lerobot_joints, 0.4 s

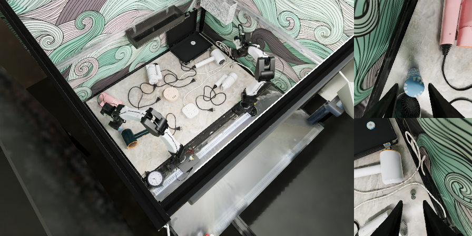R joints -33 82 59 -36 -6 -10, 307 -486 136, 49 -19 -85, -37 -93 0, 39. L joints 23 115 88 -44 -1 0, 418 484 77, 30 14 -95, 40 -92 -1, 56. Camera -303 601 1401, 34 -30 -89, -64 -77 1
{"right_j1.pos": -33.2, "right_j2.pos": 82.4, "right_j3.pos": 59.3, "right_j4.pos": -36.5, "right_j5.pos": -6.1, "right_j6.pos": -10.2, "right_grip.pos": 42, "left_j1.pos": 23.4, "left_j2.pos": 114.8, "left_j3.pos": 87.9, "left_j4.pos": -43.9, "left_j5.pos": -0.5, "left_j6.pos": 0.0, "left_grip.pos": 60}

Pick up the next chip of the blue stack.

{"right_j1.pos": -33.3, "right_j2.pos": 84.1, "right_j3.pos": 58.4, "right_j4.pos": -36.4, "right_j5.pos": -5.9, "right_j6.pos": -11.0, "right_grip.pos": 44, "left_j1.pos": 23.4, "left_j2.pos": 114.8, "left_j3.pos": 87.9, "left_j4.pos": -43.9, "left_j5.pos": -0.5, "left_j6.pos": 0.0, "left_grip.pos": 61}
